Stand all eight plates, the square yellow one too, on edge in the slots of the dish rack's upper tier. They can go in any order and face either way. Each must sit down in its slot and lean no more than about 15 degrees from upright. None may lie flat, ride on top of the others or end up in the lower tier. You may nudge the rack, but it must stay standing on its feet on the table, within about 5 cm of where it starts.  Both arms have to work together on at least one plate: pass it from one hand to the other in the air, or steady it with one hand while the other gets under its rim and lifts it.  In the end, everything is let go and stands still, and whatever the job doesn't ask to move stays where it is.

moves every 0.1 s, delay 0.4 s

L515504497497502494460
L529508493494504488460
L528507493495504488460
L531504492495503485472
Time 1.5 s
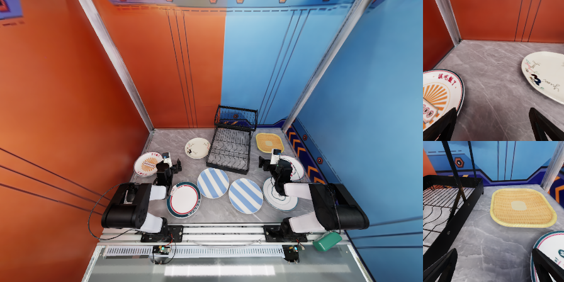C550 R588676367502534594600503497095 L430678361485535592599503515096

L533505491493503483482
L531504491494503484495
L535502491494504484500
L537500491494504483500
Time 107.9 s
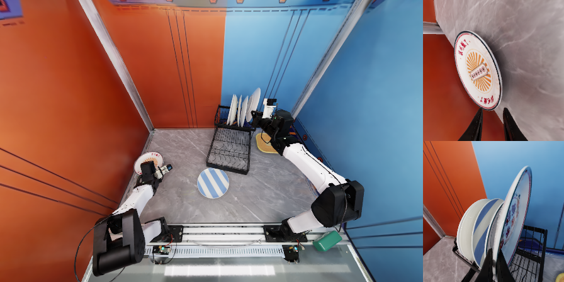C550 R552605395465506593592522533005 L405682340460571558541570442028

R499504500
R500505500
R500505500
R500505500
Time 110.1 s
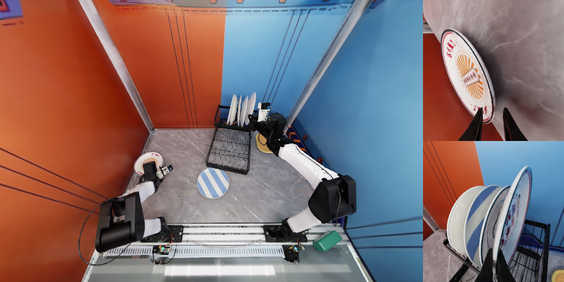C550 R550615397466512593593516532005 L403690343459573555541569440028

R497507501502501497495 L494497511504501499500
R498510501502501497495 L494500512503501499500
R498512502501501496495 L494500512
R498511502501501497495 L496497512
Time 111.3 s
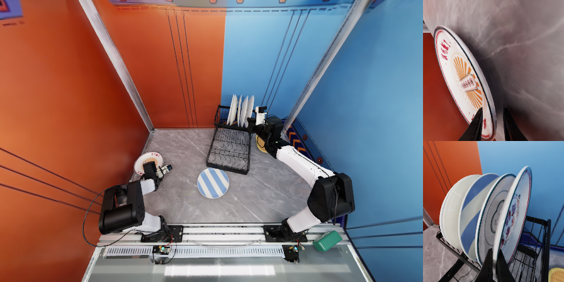C550 R550620397467512593594510532005 L400694346459572556540570441028

hold
hold
hold
R501500500500500500514 L500500499500499500472
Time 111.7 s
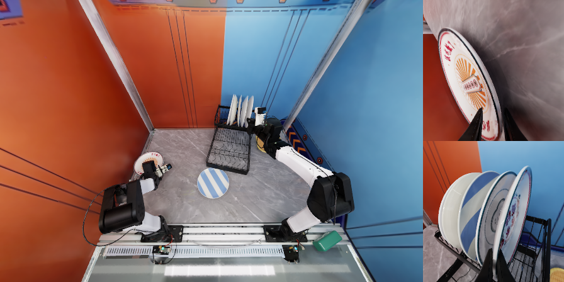C550 R550621397467512594594509532005 L400694348459571557541570442028

R501500500500500500510 L500500500500499500472
R500502500499500500508 L500499501500499501490
R500516498493499499500 L501501498499500500493
R500521498490499499500 L501502498499500500493
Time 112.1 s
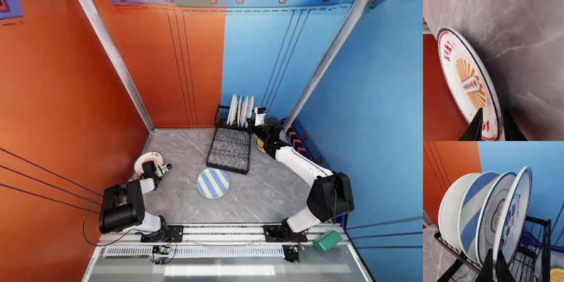C550 R550620397468511594595509531006 L400694347460572557541570441019

R499522498490499499500 L501502498499500500493
R499532498486499498500 L501502498
R500541498484499498500 L501502498
R501547493482499497500 L501502498
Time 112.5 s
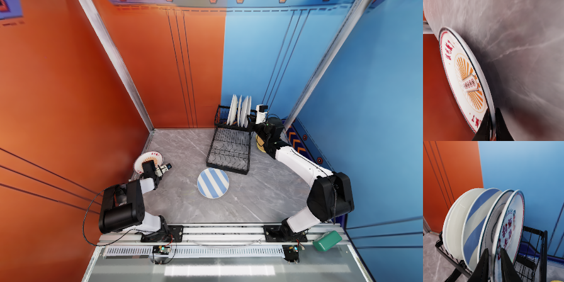C550 R550615398468503595595507532015 L399693348459571557541570442008

R502551489481500498500 L501502498
R505544482483500498500 L504487498503499503493
R508531475487500499500 L508472497507499505493
R508514472492499500500 L510462496509499506493
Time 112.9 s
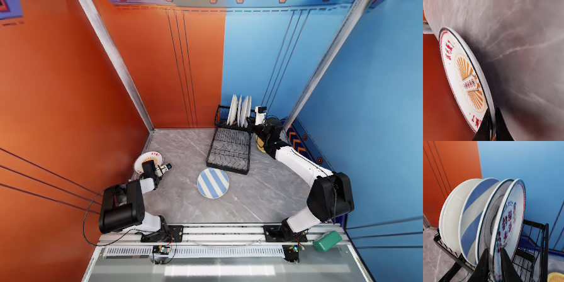C550 R550620398468510594595508531015 L399693348459571557541570442008

R512494462498499502500 L513452495512500508494
R516484454502499502500 L513441498516499510495
R517480448504499502500 L509422506524498514495
R514487465 L501428512524497512495
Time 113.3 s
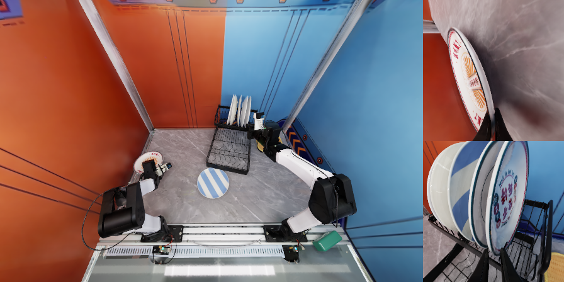C550 R551630393469522593595509530015 L401689348457568559539573444006

R513489467502500501500 L500425512526496512495
R508505481 L496444510520495509495
R505515488495500499500 L494453509517495507495
R503516496494500499500 L494459511516496505495
